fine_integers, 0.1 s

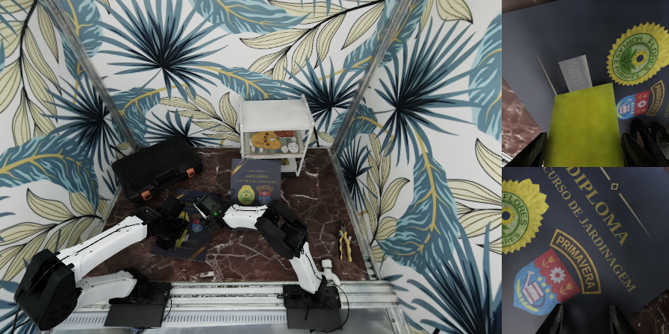R 279 103 20, 32 40 -86, 75 -66 -2, 46. L 187 200 69, 17 -9 -98, 92 -34 19, 69. Camera -116 -67 895, 63 -1 -78, 2 -100 3
27907,10255,1967,-25703,-11607,-6880,4570,18665,19978,6904,24345,16987,1260,6879

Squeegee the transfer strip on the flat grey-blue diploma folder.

26828,8823,-421,-26262,-11883,-5877,4482,18707,22261,6942,23478,18131,1494,5450
